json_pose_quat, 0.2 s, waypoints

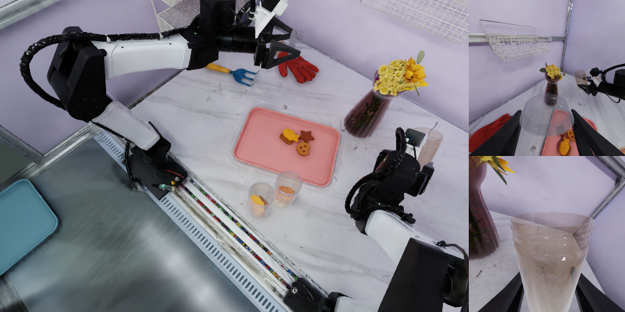R 411 -240 147, 95 -20 -25, -9 -92 39, 64. L 379 142 303, 67 -74 -10, -74 -67 1, 67. Camera -89 -114 716, 33 33 -88, 68 -73 -2
{"right": {"position": [0.411, -0.240, 0.147], "rotation": [0.187, 0.788, 0.083, 0.581], "gripper": 0.064}, "left": {"position": [0.379, 0.142, 0.303], "rotation": [0.275, 0.681, -0.298, 0.610], "gripper": 0.067}}

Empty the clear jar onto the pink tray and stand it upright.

{"right": {"position": [0.434, -0.256, 0.142], "rotation": [0.130, 0.769, 0.077, 0.621], "gripper": 0.050}, "left": {"gripper": 0.050}}
